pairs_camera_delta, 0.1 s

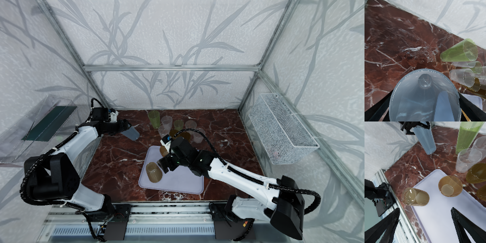R -80 180 625, -66 16 73, 64 -38 67, 94. L -368 38 795, 20 4 98, 92 -34 -17, 81. Camera 799, 0 -64 -77

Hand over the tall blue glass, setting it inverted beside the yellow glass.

R: position x=+14 y=-18 z=+10 rotation rx=-7.9 ry=-6.8 rz=+10.0 grip=+1 | L: position x=+49 y=-10 z=-31 rotation rx=+2.2 ry=+11.8 rz=-7.9 grip=-12
